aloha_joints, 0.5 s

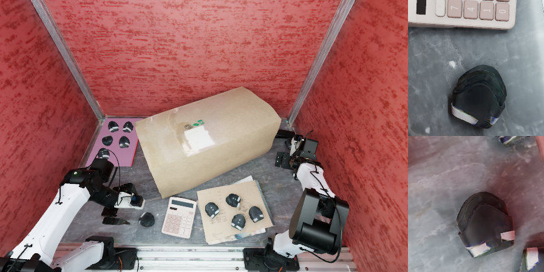R joints -22 86 55 -19 -5 -8, 369 -441 116, 61 -17 -77, -22 -97 4, 90. L joints -3 61 50 -79 28 95, 138 216 135, -3 -47 -88, -99 14 -4, 89. Camera -122 -45 878, 64 -1 -77, 0 -100 1
[-0.057, 1.064, 0.873, -1.377, 0.492, 1.658, 0.98, -0.379, 1.496, 0.952, -0.332, -0.086, -0.137, 0.98]

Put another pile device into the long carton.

[0.088, 1.337, 0.523, -0.885, 0.782, 1.800, 0.99, -0.499, 1.996, 1.381, -0.543, -0.369, -0.693, 1.00]
